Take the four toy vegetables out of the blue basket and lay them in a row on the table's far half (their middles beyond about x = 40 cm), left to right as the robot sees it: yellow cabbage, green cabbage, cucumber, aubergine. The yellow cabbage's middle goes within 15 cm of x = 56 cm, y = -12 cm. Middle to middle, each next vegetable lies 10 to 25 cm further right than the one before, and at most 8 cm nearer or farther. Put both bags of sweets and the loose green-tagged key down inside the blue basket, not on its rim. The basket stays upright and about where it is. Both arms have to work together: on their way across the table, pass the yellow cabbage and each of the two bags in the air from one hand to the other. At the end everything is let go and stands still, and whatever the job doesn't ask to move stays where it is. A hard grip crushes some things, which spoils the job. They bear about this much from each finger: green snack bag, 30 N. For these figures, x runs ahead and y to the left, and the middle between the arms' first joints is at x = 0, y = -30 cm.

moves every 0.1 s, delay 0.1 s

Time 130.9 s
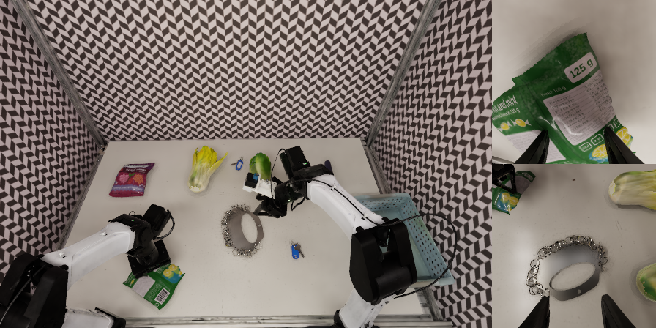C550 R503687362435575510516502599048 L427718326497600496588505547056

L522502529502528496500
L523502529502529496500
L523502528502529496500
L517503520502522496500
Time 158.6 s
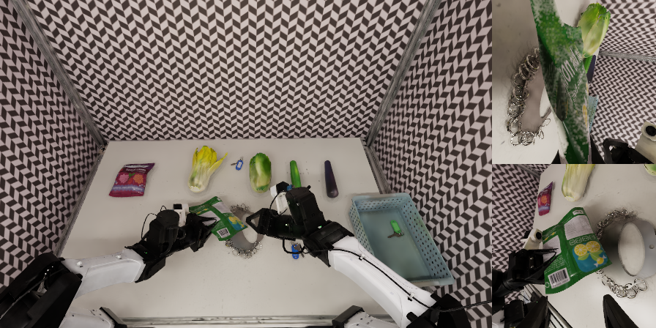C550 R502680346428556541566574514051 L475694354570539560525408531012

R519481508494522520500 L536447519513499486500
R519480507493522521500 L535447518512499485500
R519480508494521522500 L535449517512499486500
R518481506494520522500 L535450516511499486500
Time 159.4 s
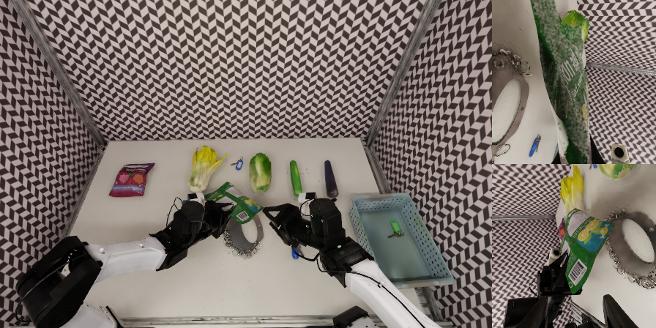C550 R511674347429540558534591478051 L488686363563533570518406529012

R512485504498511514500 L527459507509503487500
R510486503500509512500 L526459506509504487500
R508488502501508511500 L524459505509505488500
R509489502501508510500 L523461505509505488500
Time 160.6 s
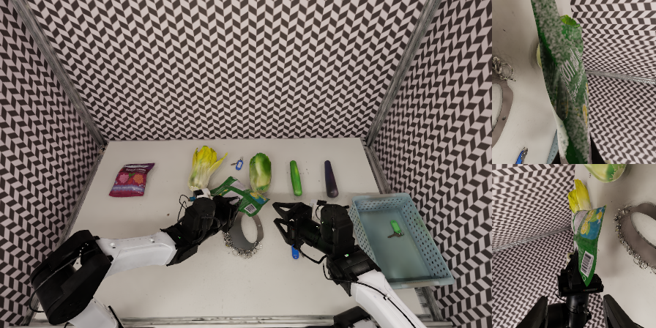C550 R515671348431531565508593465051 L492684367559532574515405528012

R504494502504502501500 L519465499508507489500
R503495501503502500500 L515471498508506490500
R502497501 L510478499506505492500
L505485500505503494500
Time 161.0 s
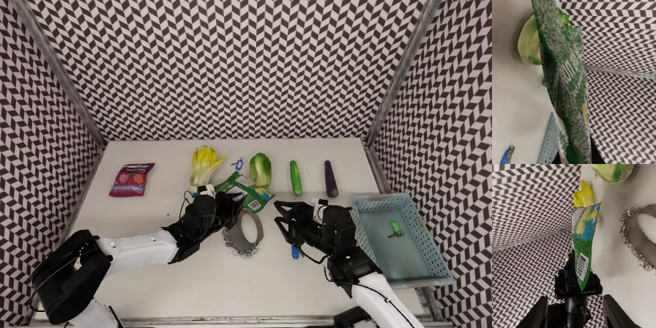C550 R516669348431527567507595468051 L496678367563525573510404524012

R501502501 L502489501503501496500
R501502501 L500494501502500498500
L498497502
L498499501
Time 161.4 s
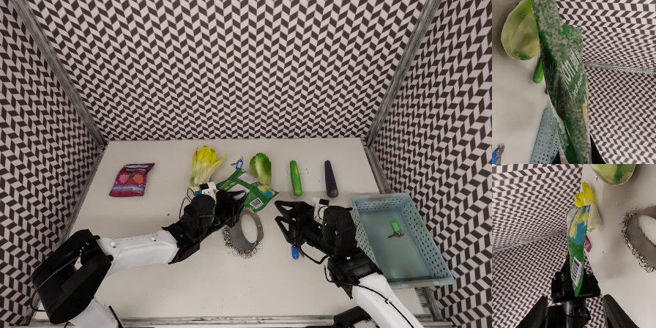C550 R516668348432527568507595469051 L498675367566520572507402521012

L498501501
L498501501
L498501501
R495507513499500502500
R491512527498500504500
R491511530498500505500
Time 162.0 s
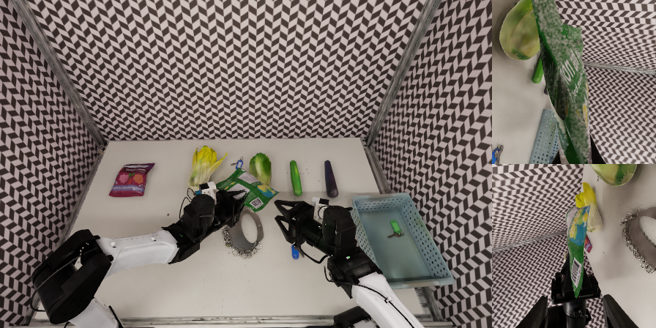C550 R515669350432527568506595469051 L498675367566520572506402521012

R487509531499501505500
R483496528503500506500
R485485521506500506500
R482484521506499505500
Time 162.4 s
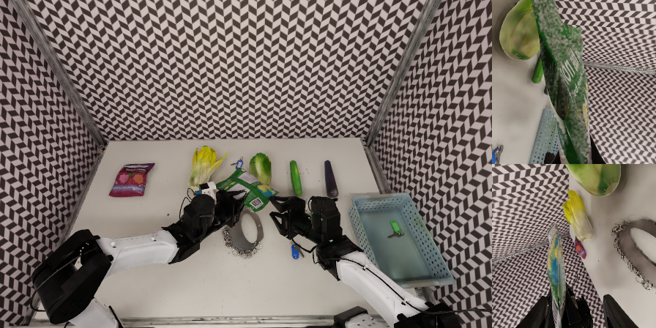C550 R513679359433532567505592460051 L498675367566520572506402521012

R481481520507500505500
R480484521506500504500
R486486515504500503500
R489486513504500503500
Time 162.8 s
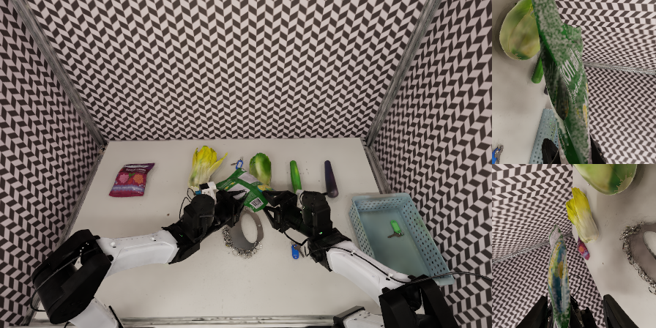C550 R508680364432530567504593462051 L498675367566520572506402521012

R489486512504500503500
R487489512503500503500
R488491511502500503500
R489490511503500503500
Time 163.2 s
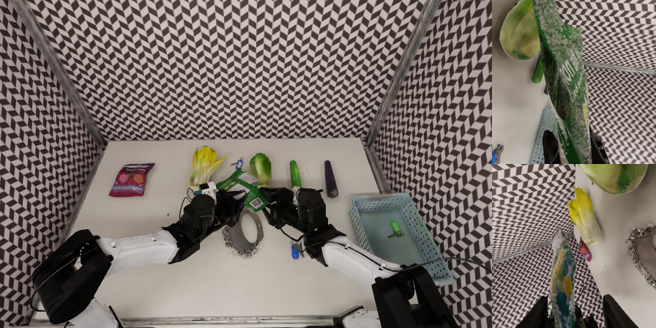C550 R506679366432529567503593463051 L498675367566520572507402521012

R489489511503500502500
R488490510503500502500
R490489508503499502500
R493490506503500502500
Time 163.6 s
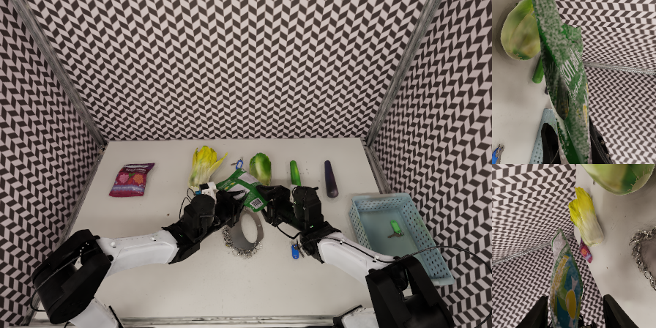C550 R504680368432529568503593464051 L498675367566520572507402521012

R495490505502500502500
R495490504502500502500
R495490504
R495490504502499502500
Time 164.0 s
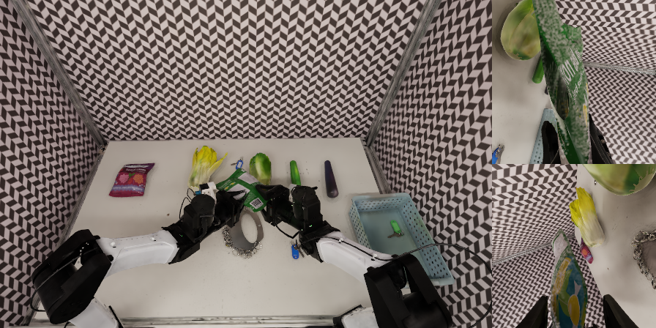C550 R503680369432528568503593464051 L498675367566520572507402521012

R495492503
R497495501
R498499500
hold
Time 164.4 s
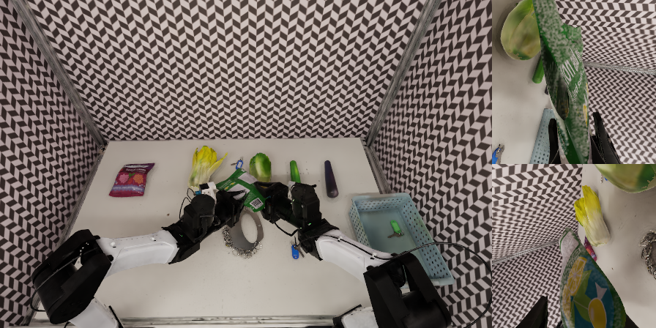C550 R502677370432526568502594466051 L498675367566520572507402521012

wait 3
R500499500500500500495
R500499500500500500495
R500499500500500500491
R500500499500500500491
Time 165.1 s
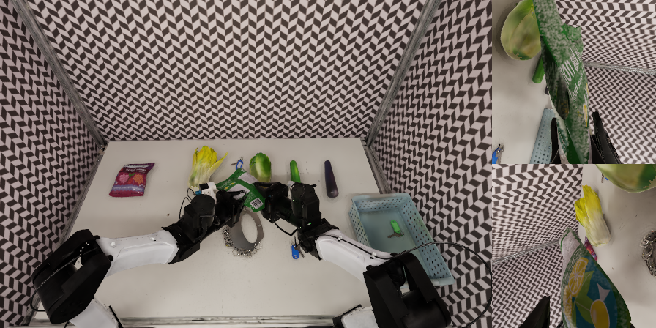C550 R502677370432526568501594466046 L498675367566520572507402521012

R500500499500500500491
R500500499500500500491
R500500499500500500491
R500500499500500500491
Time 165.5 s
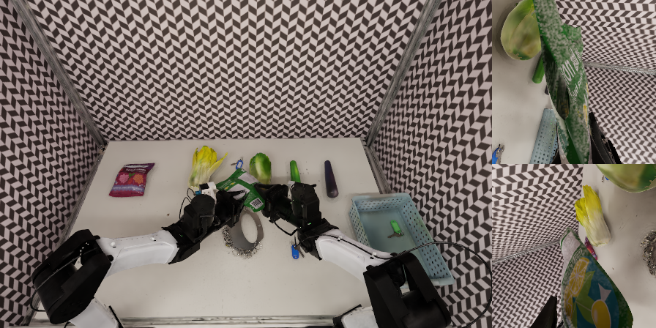C550 R502677370432526568501594466033 L498675367566520572507402521012

R500500499500500500491
R500500499500500500491
R500500499500500500491
R500500499499500500491
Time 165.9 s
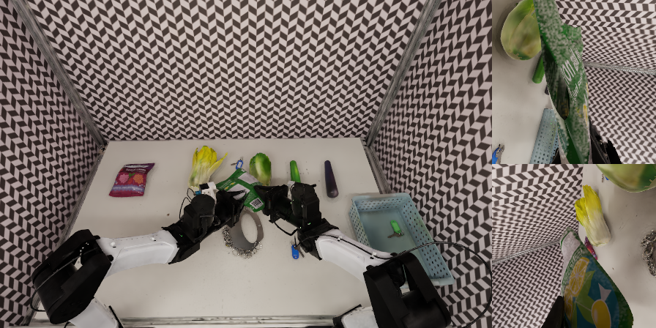C550 R502677370432526568501594466020 L498675367566520572507402521012

R500500499500500500491
R500500499500500500492
R500500500500500500493
R500500499500500500494
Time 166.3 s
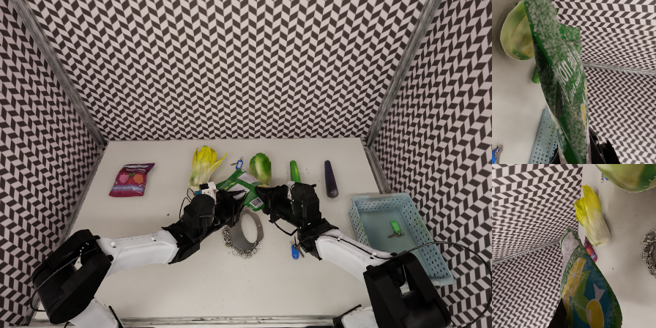C550 R502677370432526568501594466013 L497675367566520572506402521012

R500500499500500500495
R500500499500500500495
R500500499500500500506
L500500500501500501540
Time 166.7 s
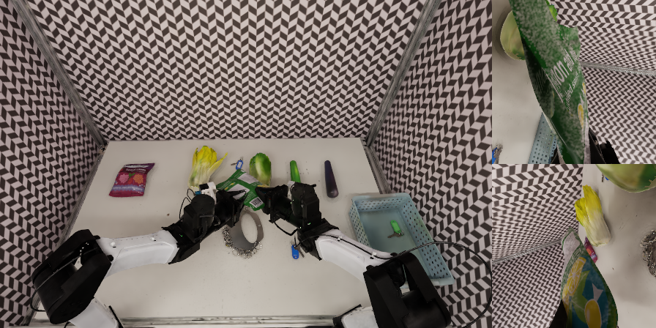C550 R502677370432526568501594466012 L497675367566520572506402521012

L500500500501500501540
L500500500500500500527
R501497501
R501497501
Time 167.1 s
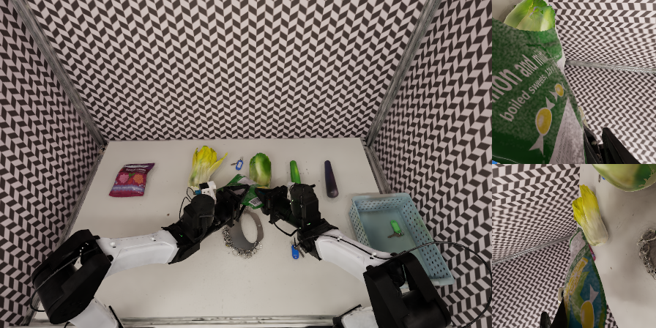C550 R502678370432527568502593465011 L497675367566519573508402519053

R501497501
R501497501
R501497501
R501497501
R501497501
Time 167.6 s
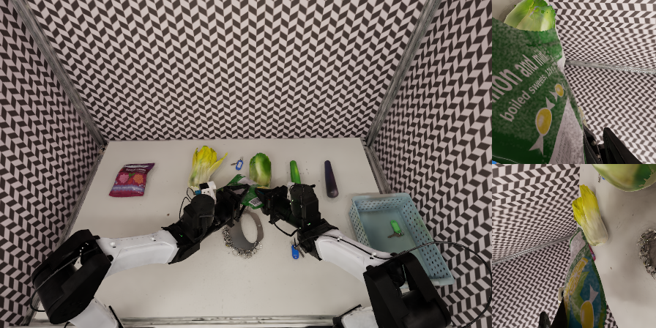C550 R502678370432527568502594465011 L497675367566519573507402520054

R500497501
R500498501
hold
hold
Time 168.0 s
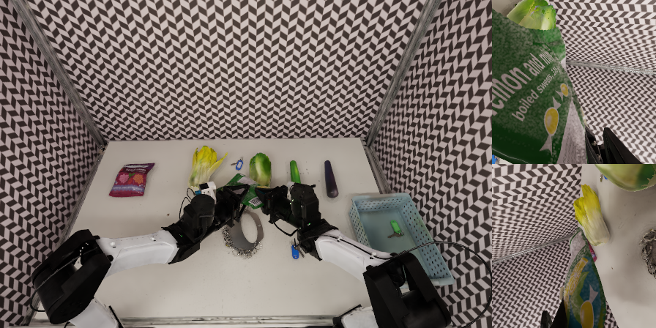C550 R502677370432526568502594466011 L497675367566519573507402520054

hold
hold
R513502507 L491499491
R526504514500501500500 L481498483
R531505518 L477497479
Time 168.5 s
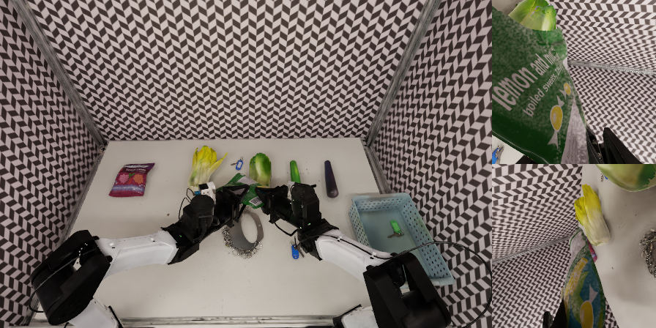C550 R504677371432526568501594466011 L496675366566520573507402520054

R535507508499504496500 L472498482500499500500
R533508496499505493500 L470503486499498501500
R537509488498507491500 L465510488497497503500
R541508483497509490500 L462513495497496503500
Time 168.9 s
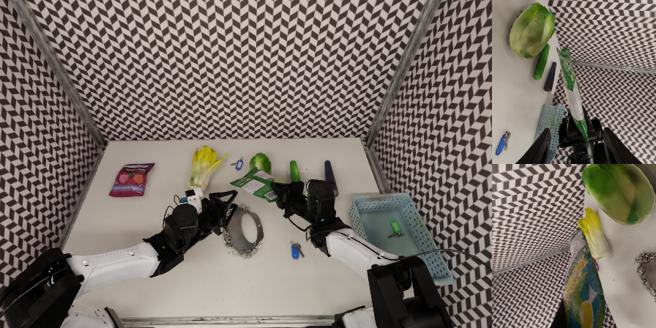C550 R516677374438526574500594467011 L487672359566517574504402519054

R544510483496511490500 L462515500497495504500
R544514482495511490500 L462519504496494504500
R531518487494508492500 L475518503496496505500
R531519486492508492500 L476519504496497505500
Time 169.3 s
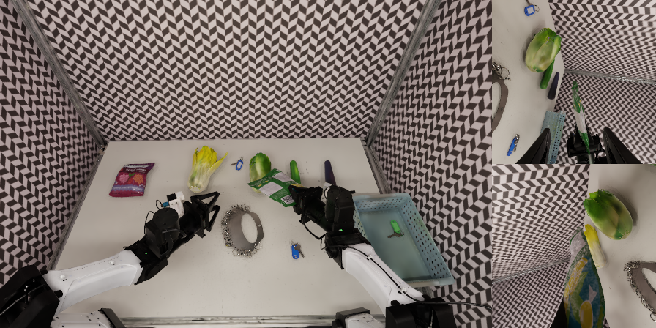C550 R529674369448527581502595469010 L475673360560518578504402520054

R534518485492509492500 L474519506497497504500
R543516481492511491500 L466522509497495505500
R531514485493507493500 L476517506497497504500
R530517485492507493500 L478513505498497504500
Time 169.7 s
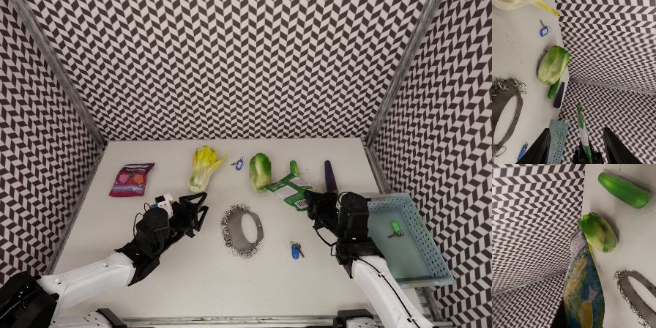C550 R540674366459531585503594467010 L465678362555522581504403523054

R532520484491507493500 L476513506499497503500
R540518480491509492500 L467518508498496504500
R528515483492506494500 L475516506498497504500
R525515483491505495500 L477513506499498503500
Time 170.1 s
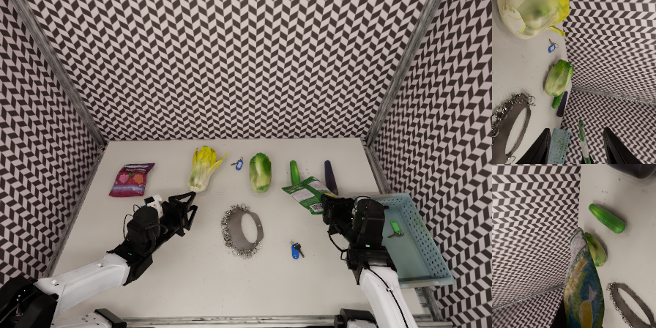C550 R552675362471535589505593465010 L456681365549524584504403526054

R527517482490505495500 L477511506499498503500
R536515479490507495500 L468514509499496503500
R526511484492504496500 L477512506499497503500
R523508484493503496500 L478512505499498503500
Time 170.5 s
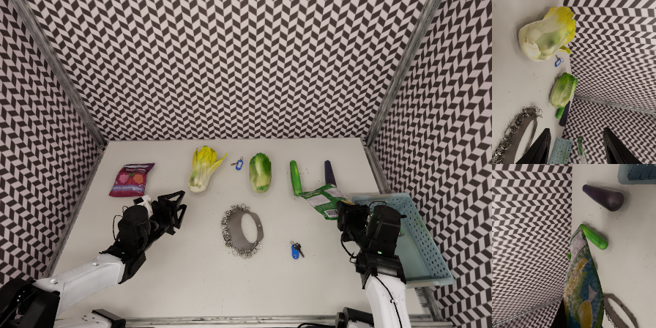C550 R564677357483541590505591459010 L447683368544526586504404527054

R525506484493503496500 L477514506499498503500
R534502482493505496500 L468516510499496504500
R525499487495503497500 L477515507498498503500
R522499489495502497500 L479517506498498503500
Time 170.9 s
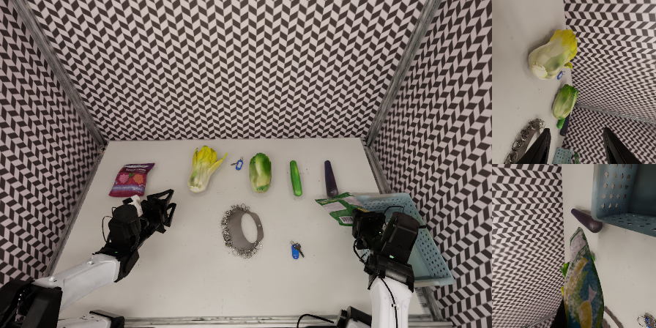C550 R575679352493546589504589454010 L438685370539527588503404527054

R525502489494502497500 L477517507498498503500
R534503488493504498500 L469520509497496504500
R525501492494503498500 L477517506498498503500
R523502495495501498500 L478515506498498503500
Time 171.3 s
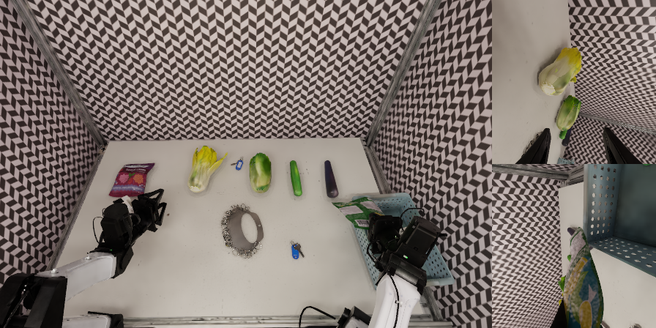C550 R586679349503549587503587451010 L429689373534529590503404529054

R526504496495502499500 L477515507499498503500
R537504496494505498500 L469518510498497503500
R527502497495503499500 L478515508498498503500
R526503500496503498500 L477513509499498503500
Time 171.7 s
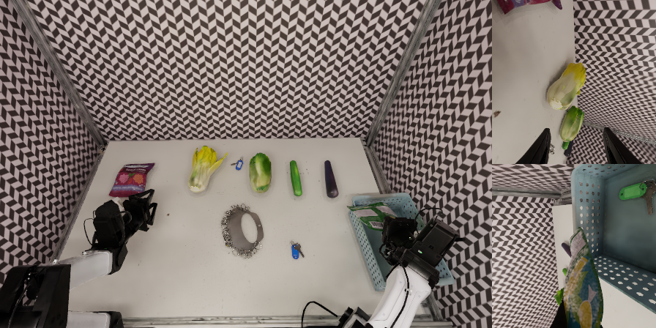C550 R596681347509554584501584446010 L420693375528531591503405531054

R530506501495504498500 L474510511500498503500
R536509501495506498500 L468511514500496503500
R533515501496505498500 L463511516500495504500
R527518501497503497500 L464510517500496504500
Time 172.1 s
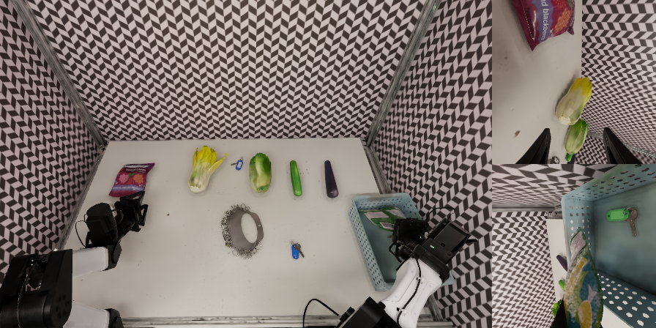C550 R605684347515557581498582442010 L411697377523534591502406534054

R521518502498502497500 L466509516501496504500
R513525501 L466510516500496504500
R507530500 L469510514500497503500
R503532498 L470510514500497503500
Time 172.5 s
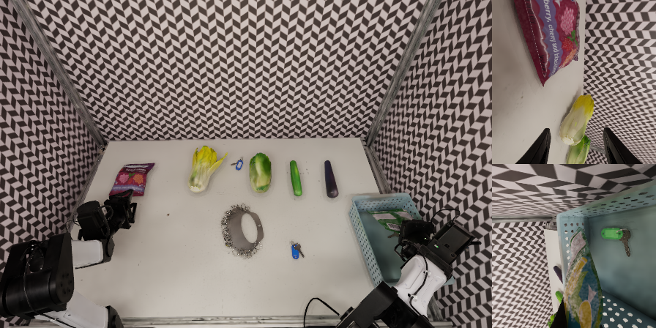C550 R611689348519557580498581442010 L400700381516535592501406535054

R503526499 L476508511500498503500
R503521499 L481508510500499503500
R503518500 L484507508500499503500
R502519499 L485508508
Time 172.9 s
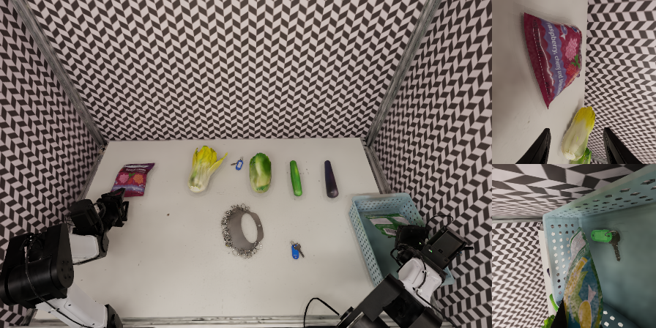C550 R611695348519557580498581442010 L392702383511535593501406535054

R501520498 L486508507499499502500
R501518498 L488507507
R500517498 L489507507
R500517498 L489508506499499502500
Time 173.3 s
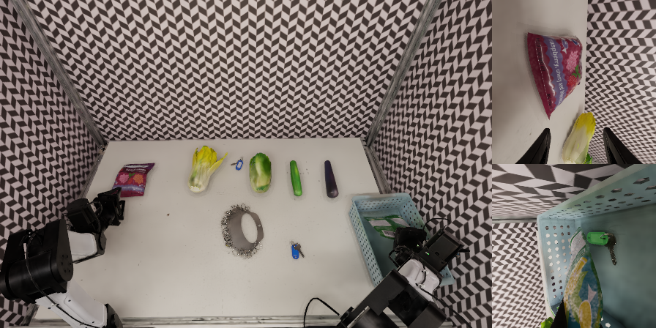C550 R612698348519557580499582442010 L388703385509535593502406535054

R500518497 L489510505
R499517497497499502500 L491509504
R499514497497499502500 L492506504
R499511497498499502500 L494505504
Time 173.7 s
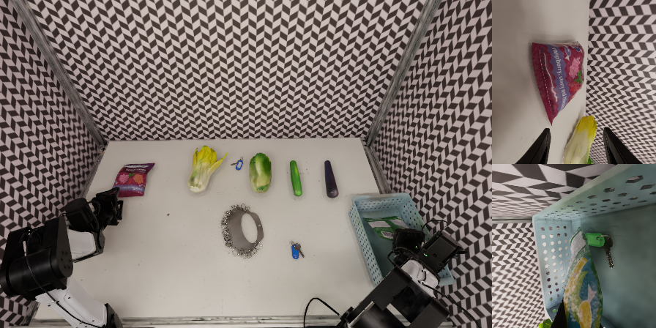C550 R612701348520557580499582442010 L386704385508536593501407536054

R498511497498499502500 L496505504
R498511496497499503500 L496505504
R497510497497499503500 L496505504
R497506498498499502500 L497505503
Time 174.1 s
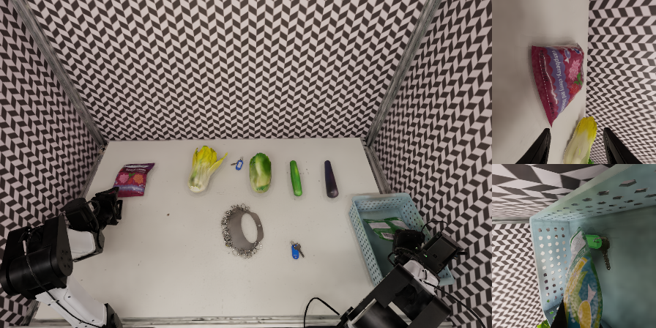C550 R612702348520557580499581442010 L385704386508536593502407536054

R497504499 L499503501
R497503499
R497502500
R498501500
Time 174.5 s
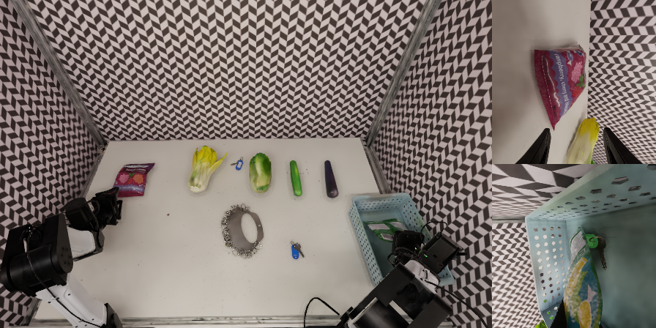C550 R612703347519558579499580441010 L385705386508536593503407536054

hold
hold
hold
hold
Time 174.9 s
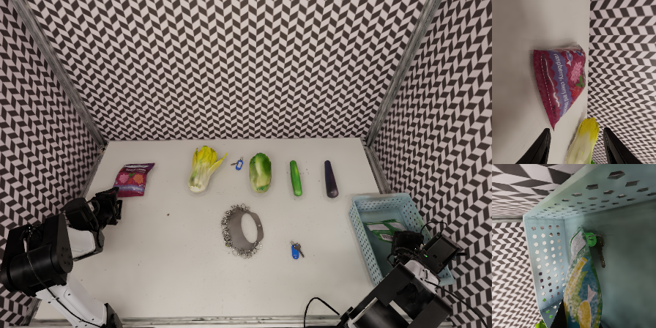C550 R612703347518559579499580440010 L385705386508536593503407536054

hold
R500499499500500500528 L499506504499501499500
R499498498500500500528 L499512508499503499500
R500500495497501500516 L499515510500505499500
R500502493493501500500 L499514509500505499500
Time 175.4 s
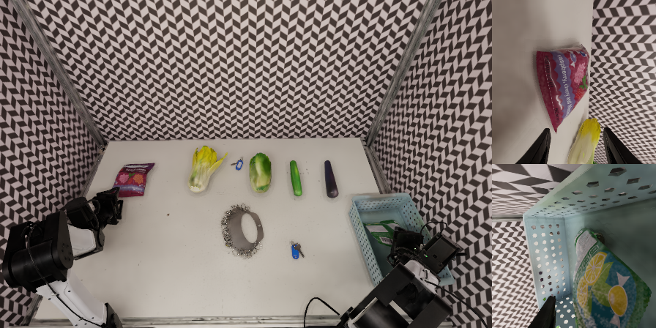C550 R611703347517559579498580440037 L385708388510537592503407537054

R502506488487502500500 L500509507501504500500
R505506485482503498500 L501504506502503501500
R506507482477504497500 L501503504
R506511478473504497500 L501505503
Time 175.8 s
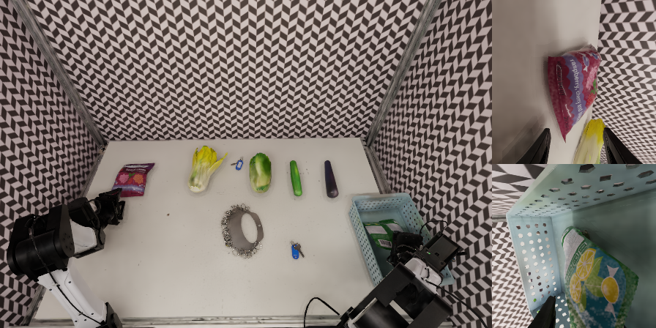C550 R611706344517567572496573432037 L384712389513537592503407537054

R503515475470504498500 L501506503
R503518473468504498500 L501506503
R502520471467505499500 L501505503
R501519470466505499500 L502507502
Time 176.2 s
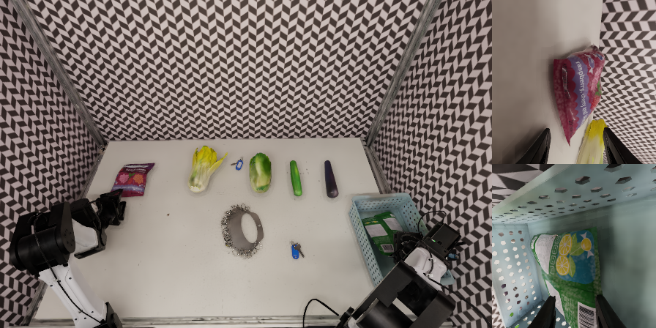C550 R612708340520582554496555417037 L384714390513536592504407536054

R500506472474504499500 L502507501
R498495475481504499500 L502507499
R497487478488503499500 L503507498
R497484482492502499500 L503508498497500499500
